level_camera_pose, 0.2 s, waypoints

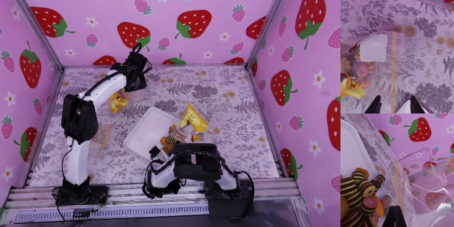R 45 802 359, 15 9 98, 51 -86 0, 2. L -152 768 655, -3 86 51, 97 -11 24, 37. Camera 913, 1 84 54, 100 -2 0
R511701340515509598551414500002 L462692414497586551597489524037

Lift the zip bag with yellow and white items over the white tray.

R511701340515509598551414500000 L462693414497586551597489524037
